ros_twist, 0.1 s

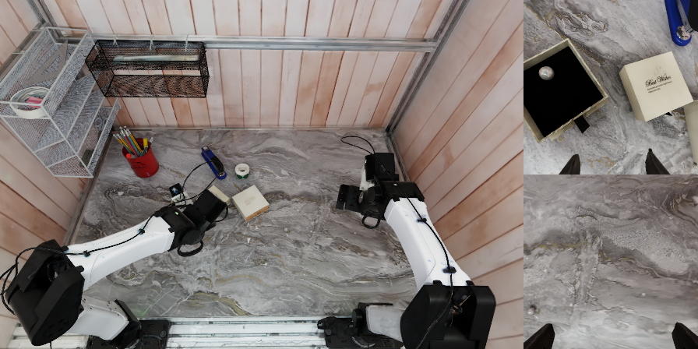R 307 -310 159, 41 0 -91, -22 -97 -10, 91. L 292 152 104, 58 16 -80, 45 -88 16, 50. Camera -94 -28 887, 57 -2 -82, -1 -100 1

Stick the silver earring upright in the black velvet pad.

right_twist: {linear: {x: -0.003, y: -0.001, z: -0.004}, angular: {x: 0.00, y: -0.02, z: 0.01}}
right_gripper: {position: 0.092}
left_twist: {linear: {x: -0.018, y: -0.249, z: -0.024}, angular: {x: 0.24, y: -0.27, z: -0.23}}
left_gripper: {position: 0.039}
